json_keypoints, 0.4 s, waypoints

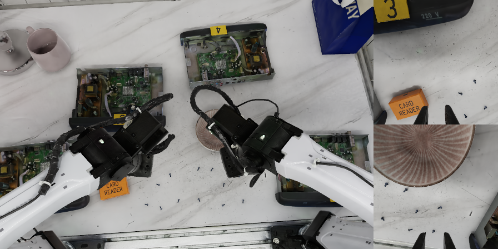R 183 -134 102, 8 1 -100, 20 -98 0, 18. L 204 111 111, 22 -1 -98, -17 -99 -3, 19. Camera 39 -1 833, 32 -2 -95, -7 -100 0
{"right": {"points": [173.1, -135.3, 222.0, 179.2, -115.0, 102.3, 187.1, -152.7, 102.5]}, "left": {"points": [177.9, 112.9, 227.9, 200.7, 92.4, 110.3, 207.2, 130.4, 111.3]}}

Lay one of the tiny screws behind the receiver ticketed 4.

{"right": {"points": [165.1, -129.3, 223.4, 160.5, -111.4, 103.4, 167.0, -148.6, 103.5]}, "left": {"points": [164.1, 99.2, 226.4, 160.3, 81.5, 106.2, 166.8, 118.7, 106.5]}}
